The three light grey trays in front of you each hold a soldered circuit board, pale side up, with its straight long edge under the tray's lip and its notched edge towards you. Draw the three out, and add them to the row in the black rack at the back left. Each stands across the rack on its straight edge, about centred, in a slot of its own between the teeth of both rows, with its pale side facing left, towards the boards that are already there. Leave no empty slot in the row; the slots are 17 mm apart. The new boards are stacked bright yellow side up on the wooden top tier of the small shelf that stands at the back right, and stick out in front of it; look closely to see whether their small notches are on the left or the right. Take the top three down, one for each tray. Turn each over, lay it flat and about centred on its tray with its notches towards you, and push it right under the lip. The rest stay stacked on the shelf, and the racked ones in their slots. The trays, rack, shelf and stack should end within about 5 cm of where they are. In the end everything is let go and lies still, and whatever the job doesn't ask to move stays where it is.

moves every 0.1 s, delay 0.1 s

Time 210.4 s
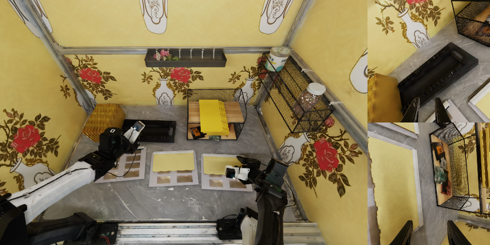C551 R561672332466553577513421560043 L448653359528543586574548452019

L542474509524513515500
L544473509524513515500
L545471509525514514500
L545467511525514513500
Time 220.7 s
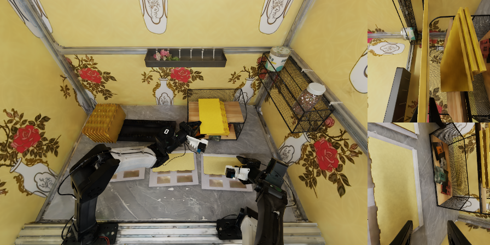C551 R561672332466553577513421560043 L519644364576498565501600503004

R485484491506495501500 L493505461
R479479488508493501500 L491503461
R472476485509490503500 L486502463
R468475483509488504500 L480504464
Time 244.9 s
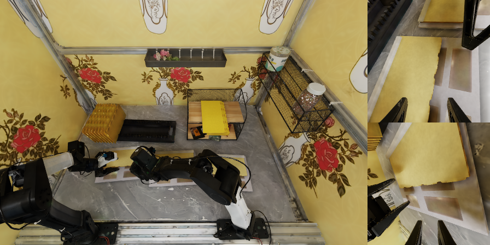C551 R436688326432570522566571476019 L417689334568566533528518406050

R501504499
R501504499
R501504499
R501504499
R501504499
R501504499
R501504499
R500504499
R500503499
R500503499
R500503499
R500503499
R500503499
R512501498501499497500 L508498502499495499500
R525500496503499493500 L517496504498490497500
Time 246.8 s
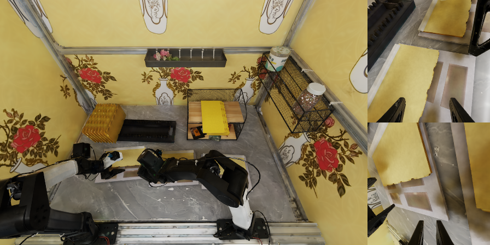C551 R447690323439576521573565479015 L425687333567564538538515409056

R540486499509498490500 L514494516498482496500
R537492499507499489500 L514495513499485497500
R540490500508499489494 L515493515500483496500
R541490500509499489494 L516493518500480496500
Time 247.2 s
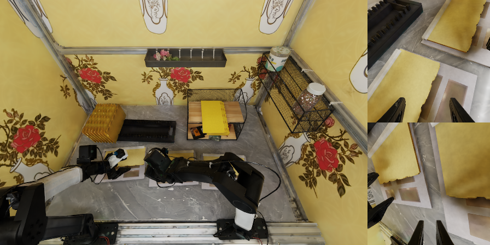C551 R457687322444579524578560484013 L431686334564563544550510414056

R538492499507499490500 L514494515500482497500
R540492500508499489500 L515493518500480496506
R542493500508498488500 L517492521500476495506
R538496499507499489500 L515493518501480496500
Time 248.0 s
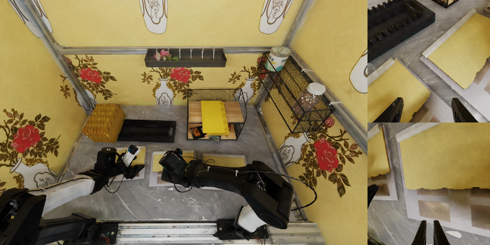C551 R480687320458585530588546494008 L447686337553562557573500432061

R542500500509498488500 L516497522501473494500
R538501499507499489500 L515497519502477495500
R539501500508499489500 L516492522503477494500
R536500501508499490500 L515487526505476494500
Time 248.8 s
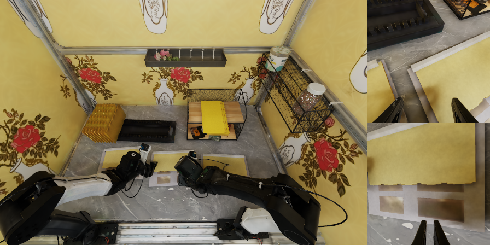C551 R499690318470588537595532501004 L459688341537563568591492458062

R522499501505500493500 L510491516505487496500
R520499501505500494500 L510491516505488496500
R518499501504500494500 L508491515505489497500
R517498501504501495500 L507492514505490497500
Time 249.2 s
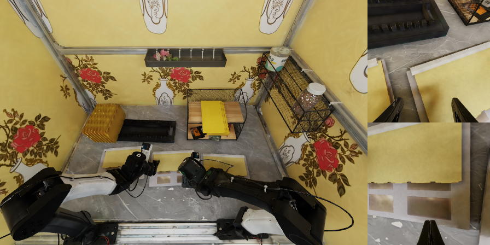C551 R504691318473588539596528504000 L462688342532563571594490467062

R515497502504501495500 L507492513504491497500
R516498501504501495500 L507493513504491498500
R515498502504501495500 L506493512504492498500
R512498502503501496500 L503495511504493499500
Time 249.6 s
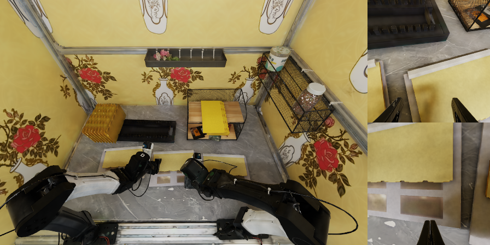C551 R507691317475588540597525505000 L464687344530561573595487472062

R509497502503501497500 L500497509503495500500
R508496502503501497500 L500497509503496501500
R507496502502501497500 L501496508503496501500
R507496502502501498500 L500496508503496501500
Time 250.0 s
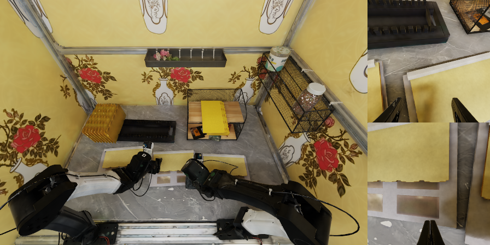C551 R508691318476588541597524505000 L464687344528561574596487475062

R505497502 L500497506503497501500
R503497502 L500498504
R502499501 L501498503
L502497503
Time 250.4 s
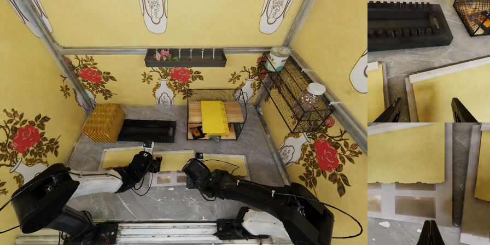C551 R509691318477588542597523505000 L464687345525560576597489477062

L502496502
L502498501
hold
hold
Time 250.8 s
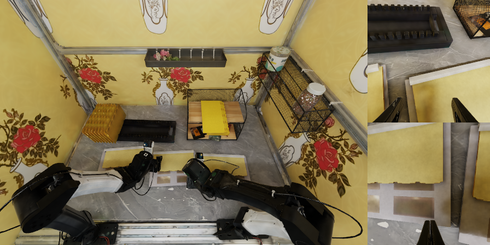C551 R510691318478588542597522505000 L464686346525559577597488477062

hold
hold
hold
R499500506500500500517
R498499512501500500517
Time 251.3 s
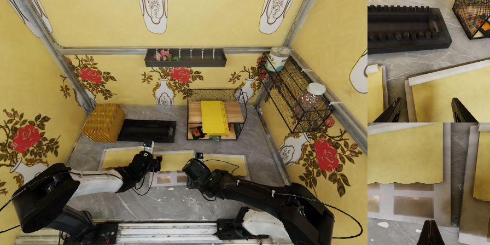C551 R510691318478588542597522505002 L465686346525559577597488477062

R497499517501500501530
R493498520501499501518
R490496523501498503527
R487494523501497504518
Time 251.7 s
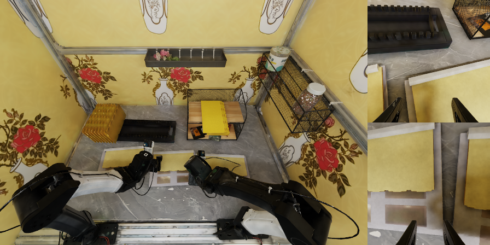C551 R512692322482588543598519502037 L465686346525559577597488477062

R486494523501497504526
R486495522501497504518
R486499518501497504517
R487503515501497504508
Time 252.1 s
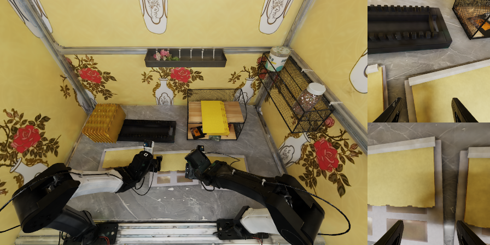C551 R512691329482588544598520502069 L465686346525559577597488477062

R487507510500497504500
R488509507500497504500
R489509505500498504500
R490509503500498504500
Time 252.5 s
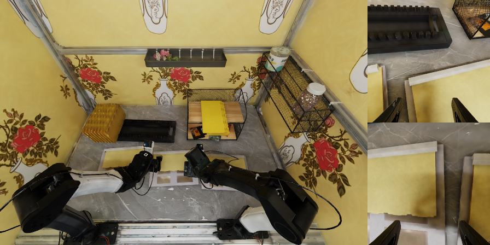C551 R511693331480588544598520503075 L465686346525559577597488477062

R492511501500498503500
R494513499499498502500
R494513499499498502500
R494513500499498502500
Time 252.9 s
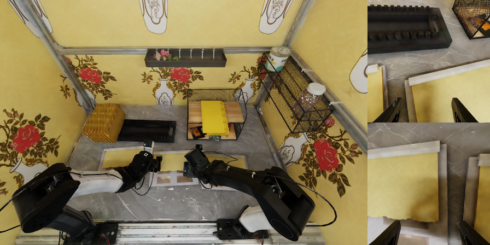C551 R510695332480587544598521504075 L465686346525559577597488477062

R497510500499499502500
R500507500499499503500
R502504500499499503500
R505504499
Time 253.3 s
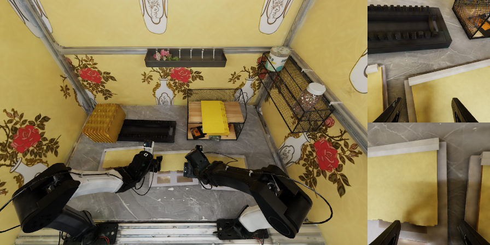C551 R510697332479587545597522504075 L465686346525559577597488477062

R508504498
R511504498
R513505498
R514505497
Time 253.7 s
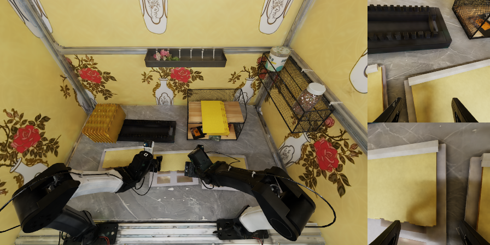C551 R511697333475586545597526505075 L465686346525559577597488477062

R515506497498500497500
R516506496498500497500
R514499496498500496500
R511492495498500496500
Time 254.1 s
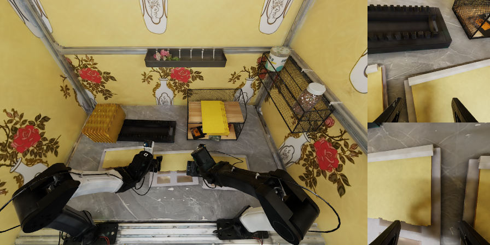C551 R513696333474585545596527505075 L465686346525559577597488477062

R507485494497500496500
R501477497
R497475498500499499493
R496478496500500500493
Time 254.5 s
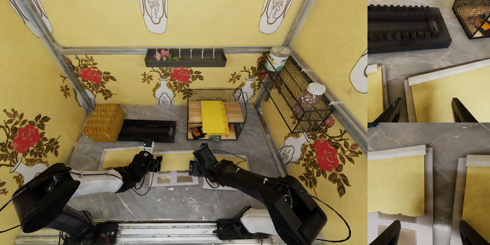C551 R516692332477587544597524504074 L465686346525559577597488477062

R495489489499500499480
R491496485499500500483
R489500483499500500473
R490502483499502501482
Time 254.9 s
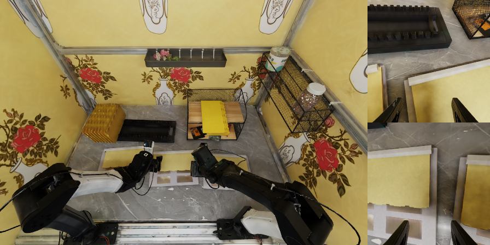C551 R514688329477587544597522506048 L465686346525559577597488477062

R493505482499502501473
R495506483499503501482
R496505486499503500491
R497503492499503501500
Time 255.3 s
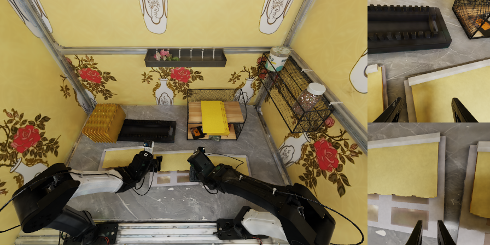C551 R512689324477587543597523507018 L465686346525559577597488477062

R498503493499503501482
R498504492499503500482
R496504490499502500495
R496504489
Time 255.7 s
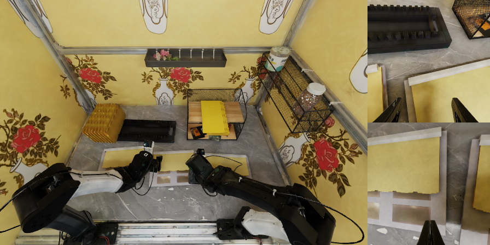C551 R511689322477587544597523506000 L465686346525559577597488477062

R498504491
R500504493
R500503496
R500502497
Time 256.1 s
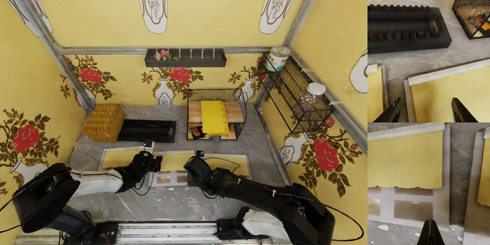C551 R510690320477587543597523506000 L465686346525559577597488477062

R500502497
R500502497
R500502498
hold
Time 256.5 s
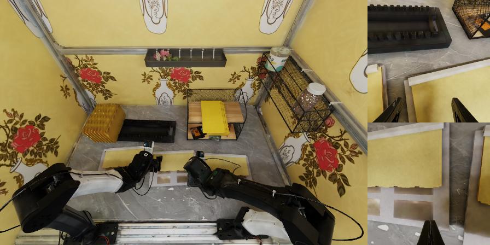C551 R510690320477587543597523505000 L465686346525559577597488477062

hold
hold
R500509499 L502505505501500499500
R499517499 L504510510502500498500
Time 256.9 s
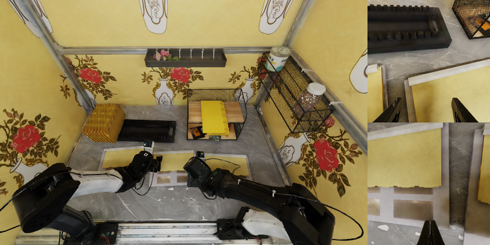C551 R510690320478587543597523504000 L465686346525559577597488477062

R498520500 L504514511502500498500
R496517502 L503511511503500497500
R493509505502500503500 L503505510504500497500
R493505505503500503500 L501503509504500497500
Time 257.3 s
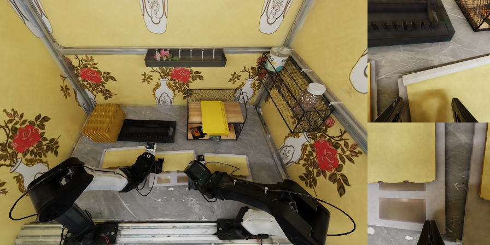C551 R512697318480589542598521504000 L466693347526560575596488477062

R493505505503500503500 L499503507504500498500
R495506504 L498504506503500498500
R496509504 L497506505
R495511504 L496508505
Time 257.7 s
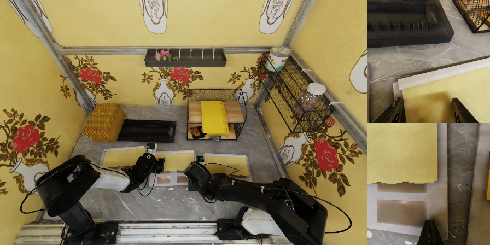C551 R511698318478588543597522504000 L467694348527558577596487476062

R496511504 L498507502
R496511503 L500507501
R497510502 L503506497
R497511501 L507506495
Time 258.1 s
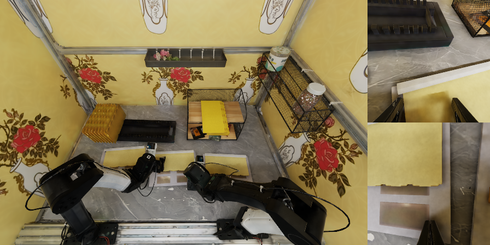C551 R510698319477586545597523505000 L468694350528555578596486476062

R498511501 L510506493
R498511501 L512506491
R497511501 L514505489
R497511500 L514505490
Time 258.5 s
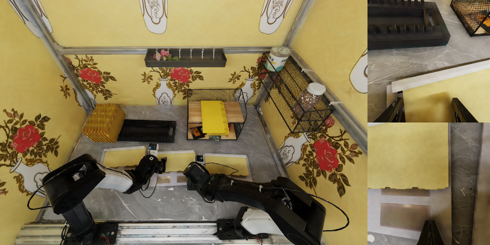C551 R510698320477586546597523505000 L470694348526555579596487477062

R497511500 L513505490
R496511501 L513505490
R496511501 L512505490
R495511501 L512505491
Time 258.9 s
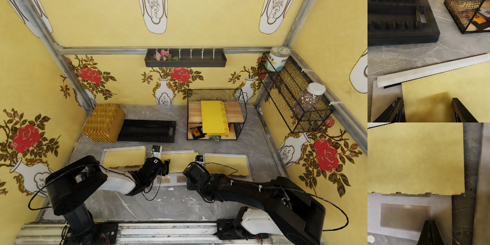C551 R510698320477586546597523504000 L474694346528555579596487476062

R495511500 L507501494
R495511500 L503497496
R495495500497499501500 L498484497
R495480500497499501500 L496470497
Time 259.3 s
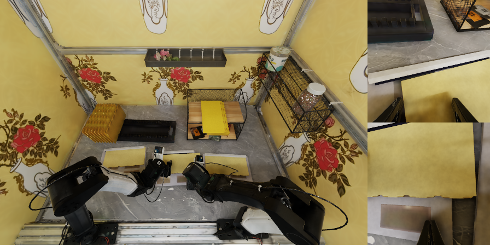C551 R510698320478586547597523504000 L477694344527556578596487476062

R501470503496499500500 L494469496503503503500
R504460509498499501500 L495474496508506506500
R514472517 L492487494512510512500
R522490520497497500500 L489495491513512516500
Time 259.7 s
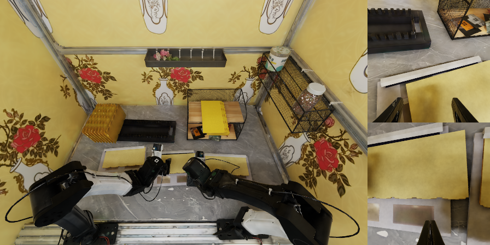C551 R510690322478586547597524503000 L476687343529555579596490472062

R519503514496496498500 L491490495513510512500
R512504512497493500500 L496480500515509508500
R506505511498492500500 L498477502516509506500
R506505513498493501500 L497479501515508506500
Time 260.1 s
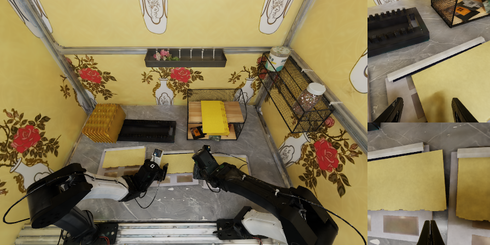C551 R518689328480587546597522500000 L473689339530553579592506461062

R503505512499494501500 L497481501513507505500
R498503512500494502500 L498481501512506504500
R495502513500494503500 L498481502511506503500
R495502513501495503500 L498483501510505503500
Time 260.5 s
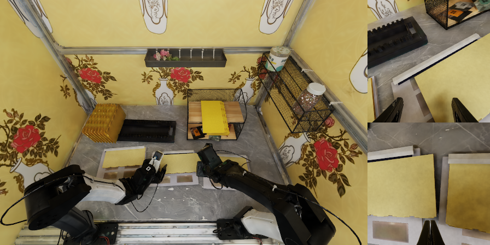C551 R521691331481588544598521501000 L471688338533549581588516455062

R494501514501496503500 L498484501510505503500
R493499515502496504500 L499484501509505502500
R494499515502496504500 L498484501509505502500
R493497515502496504500 L499484501508504501500
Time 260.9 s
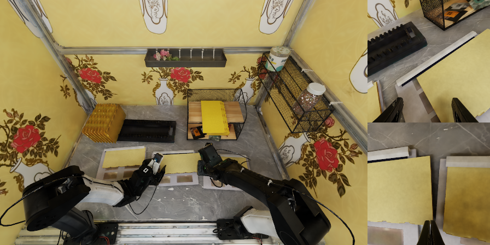C551 R522693333481589542598520501000 L471687337534546582584524451062

R492495512502496504500 L500485502507503499500
R491494510502496503500 L501487503505502498500
R491493510502496503500 L501488503504501498500
R491493510503497503500 L500489503504500498500
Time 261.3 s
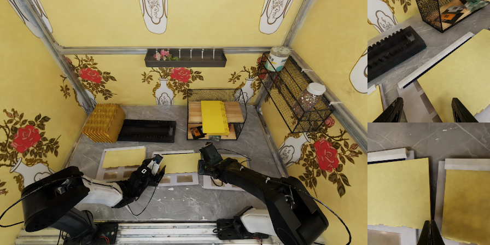C551 R523694334481589542598521502000 L471686337536544582582527450062

R491493510502497504500 L499489503504500498500
R493494508502498503500 L499490502503500498500
R495496505502498502500 L499493502
R497498502 L499497502
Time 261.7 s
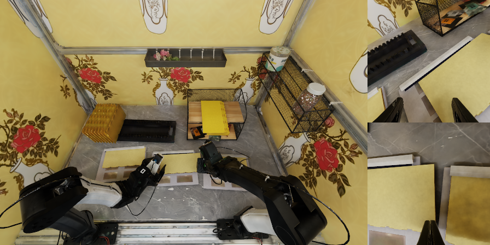C551 R521692336478587543597523504000 L471684337537541583582527450062

hold
hold
L500502499
L500502499
L500502499
L500502499
L500502499
hold
L500502499
L500502499
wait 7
L497500498503503504500
L496499496507507508500
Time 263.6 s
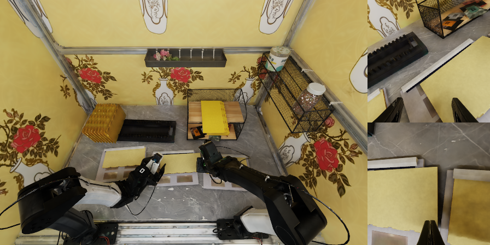C551 R520692336477587544597523505000 L471683337537541584582527450062

L495496494511511511500
L496489495515514512500
L497484497517515512500
L498480497519516512500
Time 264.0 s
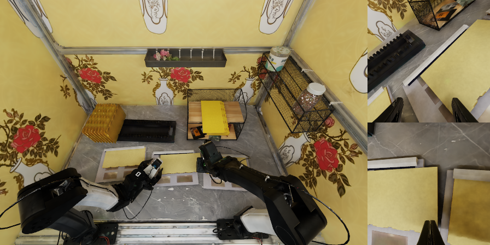C551 R520692336477587544597523505000 L467687334540542582572541444062

L500477496520517512500
L500475496521518512500
R503505499 L500475496521518512500
R504509499 L500476496521518512500
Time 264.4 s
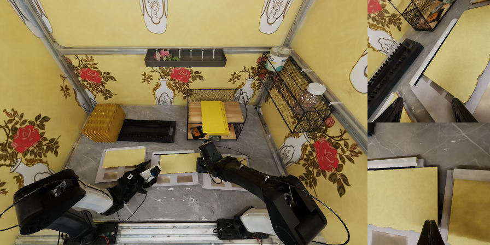C551 R520692336477587544597523505000 L464686331546538580555559441062

R504511499500501499500 L501477495520518512500
R503510502 L501478494520519513500
R501508503 L501479493520519513500
R500507503 L501481493520519513500
